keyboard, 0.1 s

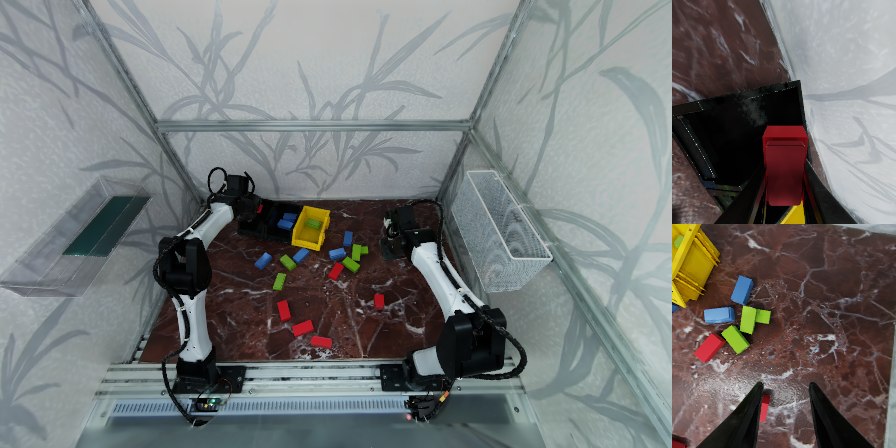R 187 710 469, -4 88 47, 98 -5 17, 43. L -325 744 698, 3 75 66, 37 -62 69, 31. Camera 881, 0 77 63, 100 0 0

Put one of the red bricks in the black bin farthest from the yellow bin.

R> d2 f6 k1 L> d3 f6 w8 x22
